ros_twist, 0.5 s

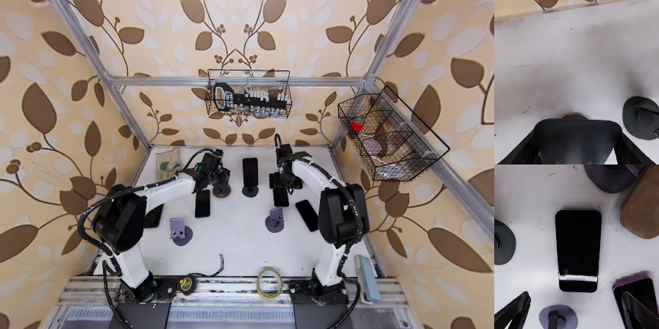R 391 -214 96, 20 0 -98, 0 -100 0, 91. L 446 73 114, 65 -19 -74, -25 -97 3, 68. Camera -59 -56 801, 64 1 -77, 1 -100 0

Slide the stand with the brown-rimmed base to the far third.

right_twist: {linear: {x: 0.001, y: 0.001, z: -0.001}, angular: {x: 0.00, y: 0.00, z: 0.00}}
right_gripper: {position: 0.093}
left_twist: {linear: {x: 0.150, y: 0.096, z: -0.027}, angular: {x: 0.01, y: 0.04, z: -0.64}}
left_gripper: {position: 0.055}
